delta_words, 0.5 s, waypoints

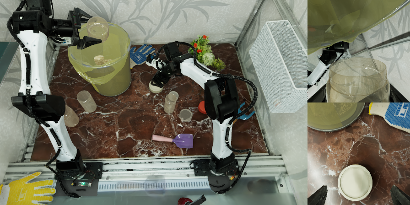R 27 801 571, -49 83 26, 47 0 88, 93. L -212 501 567, 83 41 38, -22 -38 90, 78. Camera 887, 1 89 46, 100 -1 0

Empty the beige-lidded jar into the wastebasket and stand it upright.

R down 3 tipaway 0 open 1 L close 40
